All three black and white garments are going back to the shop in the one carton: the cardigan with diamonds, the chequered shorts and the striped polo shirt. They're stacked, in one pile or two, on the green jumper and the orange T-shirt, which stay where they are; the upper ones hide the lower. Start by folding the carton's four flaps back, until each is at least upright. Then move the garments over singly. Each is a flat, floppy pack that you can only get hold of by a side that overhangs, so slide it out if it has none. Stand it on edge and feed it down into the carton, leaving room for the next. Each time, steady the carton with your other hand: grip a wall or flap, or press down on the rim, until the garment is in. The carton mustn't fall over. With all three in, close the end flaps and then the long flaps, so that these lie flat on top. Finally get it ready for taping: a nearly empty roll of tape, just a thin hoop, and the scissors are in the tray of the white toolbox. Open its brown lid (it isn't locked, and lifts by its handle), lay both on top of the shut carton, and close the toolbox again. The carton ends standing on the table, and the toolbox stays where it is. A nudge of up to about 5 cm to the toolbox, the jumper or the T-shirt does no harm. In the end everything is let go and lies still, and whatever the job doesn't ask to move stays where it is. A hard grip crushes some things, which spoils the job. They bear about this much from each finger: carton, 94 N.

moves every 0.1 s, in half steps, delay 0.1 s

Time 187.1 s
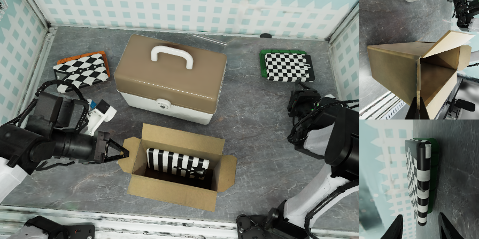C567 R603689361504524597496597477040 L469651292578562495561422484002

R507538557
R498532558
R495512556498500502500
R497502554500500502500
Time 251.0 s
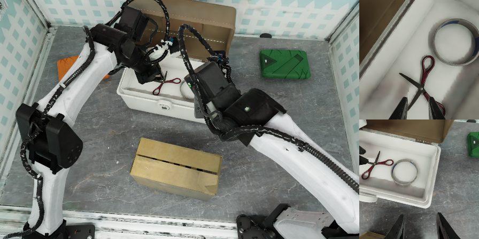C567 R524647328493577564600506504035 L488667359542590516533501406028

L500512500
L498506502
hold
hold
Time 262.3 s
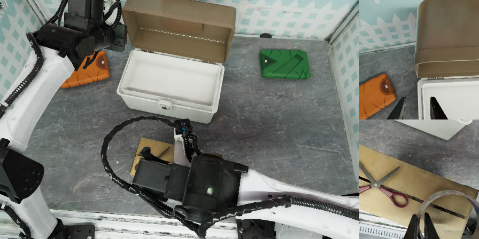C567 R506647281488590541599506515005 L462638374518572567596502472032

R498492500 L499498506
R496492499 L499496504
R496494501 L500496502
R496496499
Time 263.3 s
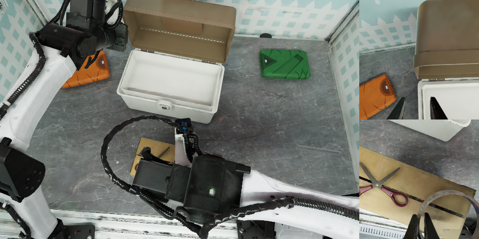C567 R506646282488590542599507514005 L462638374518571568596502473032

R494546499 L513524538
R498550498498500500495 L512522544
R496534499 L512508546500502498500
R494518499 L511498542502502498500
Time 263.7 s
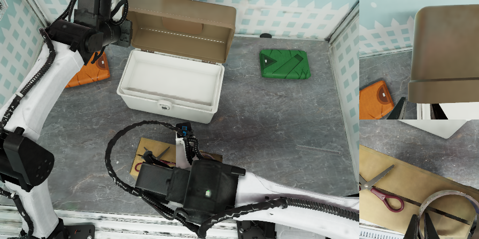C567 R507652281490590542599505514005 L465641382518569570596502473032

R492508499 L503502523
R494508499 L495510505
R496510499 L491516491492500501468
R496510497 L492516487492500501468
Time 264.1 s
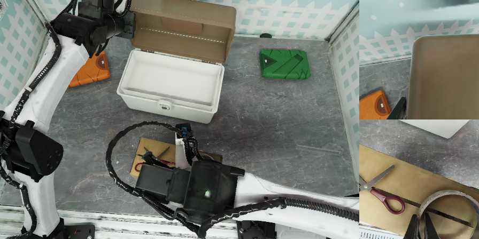C567 R506652282488590542599506515005 L466639386519567572596502473022

R509508495497500496515 L492516487494500501488
R521502493495500489515 L494516487494500501500
R512474498499498494512 L495482491523500495500
R502446502500496498500 L499448496552500487500
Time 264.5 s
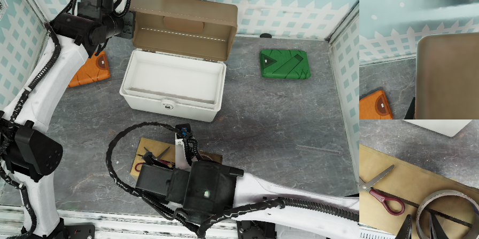C567 R507653281490590542599505514018 L466639386519566573596502473004

R491430523508494503500 L493448475567500483497
R487434541514492502500 L491450464573500481497
R496456574521492495500 L488454452575498480497
R502464603527494492500 L487456446575498480497
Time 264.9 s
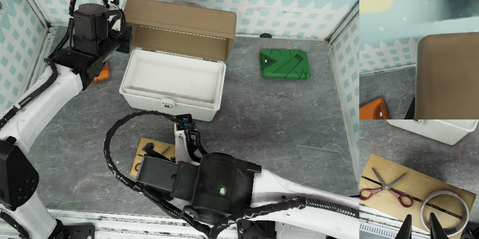C567 R505642284482588545598511517018 L464641379522547586596504473004

R506458638537498495493 L485462444573498479497
R503446662542498500493 L482468441571498479497
R501434678548498502493 L483508443555500483497
R500428684550498503500 L485546444536500489497
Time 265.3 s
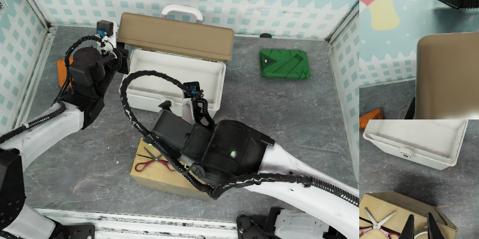C567 R509636304485580558599508514012 L462645370524518595596506474004

R500428684550500503500 L489536462521500493497
R502430682550500501500 L493528479509500495497
R504438666544502500500 L495522489
R506442652540502499500 L497520492
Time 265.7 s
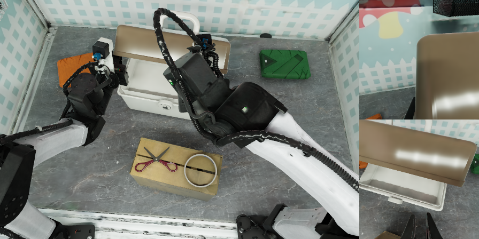C567 R514628333488565575599506510010 L461648365525504597597507475004

R502452621532500500490 L497520492
R499462597526500501490 L497520492
R492472561518498502500 L497520494
R485478538512496502500 L499518496494500497497
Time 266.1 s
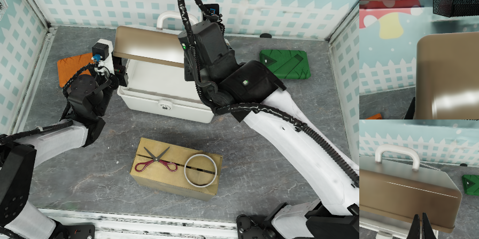C567 R518625348492556582600504507000 L460648364525503597597507475004

R483482524508496503500 L498518498494500497497
R485486520508496503500 L500518498494500497497
R485490520506496503500 L500516500492500497497
R485492518506496503500 L500516500492500499497
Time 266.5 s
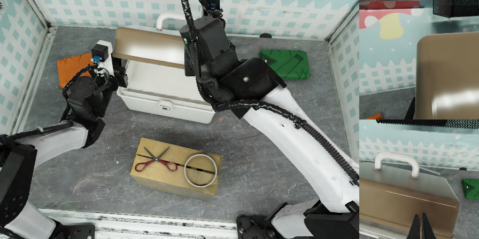C567 R517623349491554583600504508000 L460649364525502597597507475004

R486496516 L500516500492500499497
R489496511 L500516500492500499497
R493494505 L502516500494500499497
R498494502 L502516500494500499497
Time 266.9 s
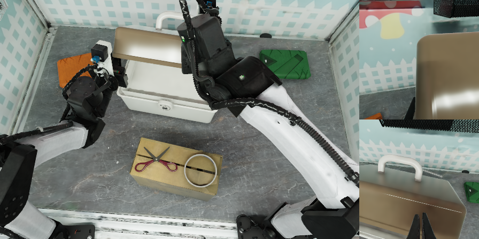C567 R515623351489553584599505510000 L460649364524502597597506476004

L502516500494500501497
L504514501494502501497
L504514501
L504512501
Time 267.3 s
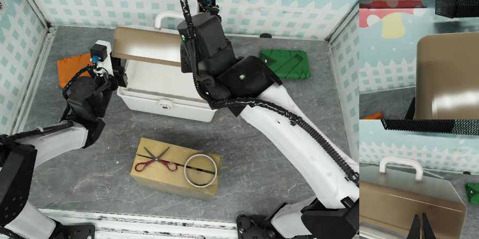C567 R515622351488552584599505510000 L460649364523502597597505477004

L504512501
L504512501
L504512501
L504512501
L504512501
L504512501
L502510500
L502510500
L502510498
R500502518498496498500 L502510498
R499500540496490497500 L502510498
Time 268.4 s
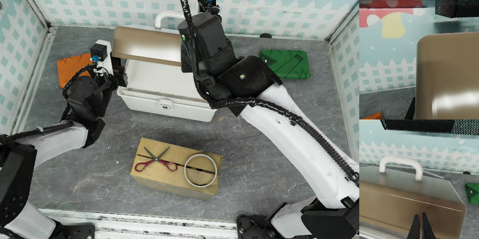C567 R515622351488553584599505510000 L460648364523502597597505477004

R505494569498492498500 L502510498
R507492584500494498500 L502510498
R502496573502494500500 L502514498498500502540
R498500560504492501500 L502518498496500501540
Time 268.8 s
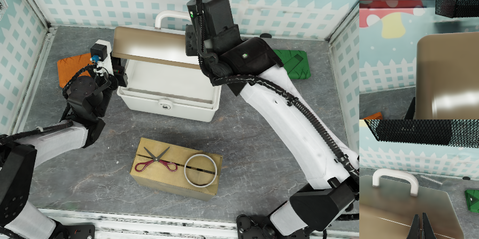C567 R518621362488552584599506510000 L460650364524505597597504476010

R495518538502492500500 L498494500508498503527
R497532526500494498500 L493420507532496500500
R494528515 L496424501526496501500
R493524507 L499446494512496504500
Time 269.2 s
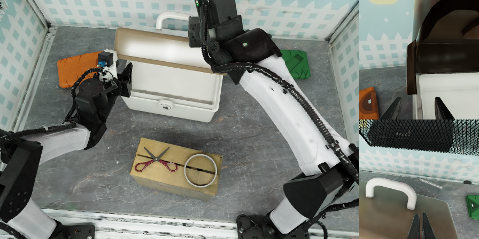C567 R519624368487553584599505512000 L461663363526521594596499474043

R492512501502498502500 L501458478501502508500
R490510497 L504468468494510513500
R488518480 L504490456487520520500
R489518464 L502504452485530522500
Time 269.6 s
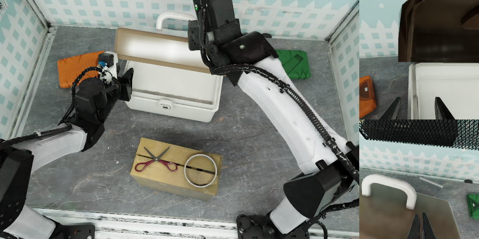C567 R519628368487554583599504512000 L462666357530535589595494470043

R491508459 L496498457489534525500
R489494458507502505500 L491492464491538525500
R492488467509504505500 L483480476501532526500
R496492469507504505500 L478470485507526525500
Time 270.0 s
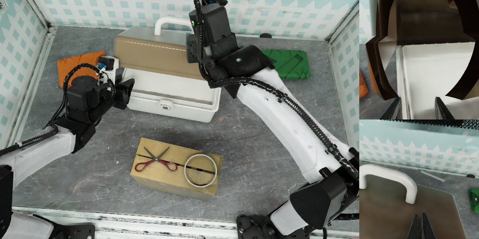C567 R517632362486555582599504514000 L462667351543548577589490457043

R496498469507504505500 L478472487515518524500
R496502467505504505500 L476474487519512523500
R496504467505504505500 L476476487523508521500
R496506467506504503500 L472480484525506522500
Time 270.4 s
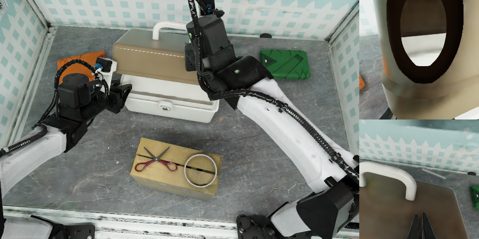C567 R517634358486555582599504514000 L460667346547552571586489451043

R498506469508504503500 L470482482523504521500
R498506471507504505500 L468486482521504521500
R497506473507504505500 L465482475521504521500
R497504473509506507500 L462476471521506521500
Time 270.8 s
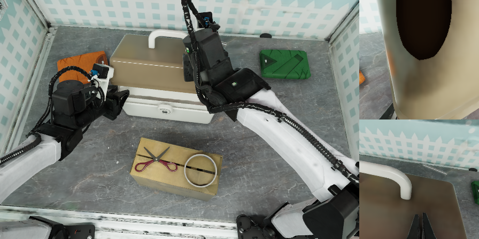C567 R516638353486555582599504514000 L459667341549552570585488449043

R494514469507504505500 L451478459521506521500
R493522463507504505500 L442480454521506521500
R494524467507504505500 L428480464521504521500
R497522473507504505500 L420474479523500521500
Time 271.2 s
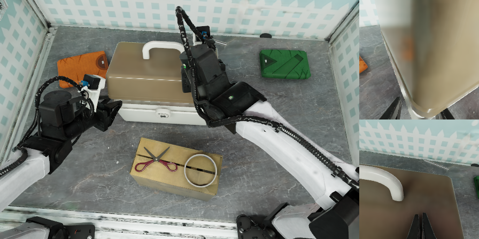C567 R515644348486555582599504515000 L451673329548561563585485450043

R499516480509506507500 L437410522544502516500
R498514482509506507500 L453358552561506512500
R497518477507504505500 L463338568569508513500
R499522476506502503500 L463328578573506514500
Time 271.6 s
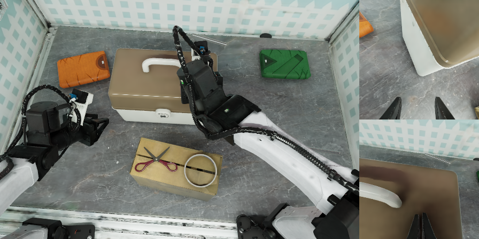C567 R514651345486555582599503514000 L442675325546567558587480455043

R500510482506502503500 L474340575575506516500
R502506486 L483356568572506518500
R501506490 L490370563568508519500
R501506490 L490370563568506519500
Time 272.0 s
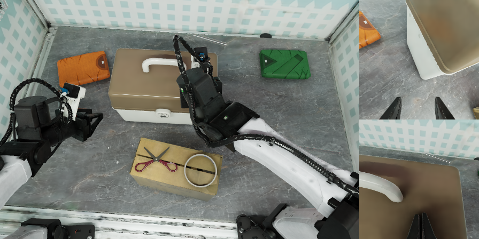C567 R514651344486553584599504514000 L440672326546566560587480455043

R518498472496502497514 L489368565570506517500
R534488456491502493513 L489366567572506518500
R545466447493502495527 L489376565568506517500
R549444448496502497518 L490398557558504516500
